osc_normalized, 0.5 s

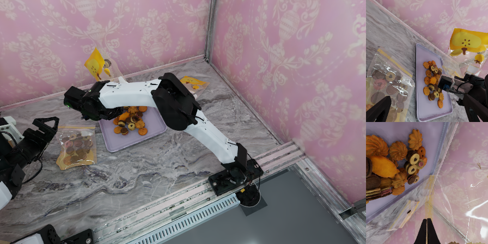R 427 9 147, 74 -37 -56, 65 19 74, 3. L 330 241 191, 84 -41 -35, -3 -70 72, 95. Camera -200 -9 712, 58 -25 -78, -40 -92 -1

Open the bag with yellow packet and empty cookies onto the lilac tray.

[0.022, -0.006, -0.036, -0.100, 0.014, 0.073, 1.00, 0.000, 0.000, 0.000, 0.000, 0.000, 0.000, -0.99]
